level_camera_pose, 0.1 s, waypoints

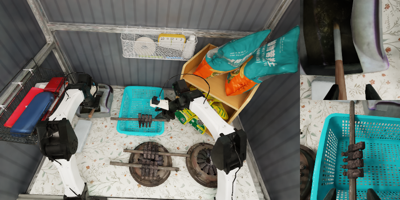R 51 678 448, -72 69 6, 2 -7 100, 39. L -313 734 538, -4 94 33, 99 7 -8, 34. Camera 871, 2 78 62, 100 -2 0
R513669362428569506502493600039 L422684384496594533599507492034

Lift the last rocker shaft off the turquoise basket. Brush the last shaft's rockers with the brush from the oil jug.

R513669362429570506502493600040 L418686386490594533599511498035
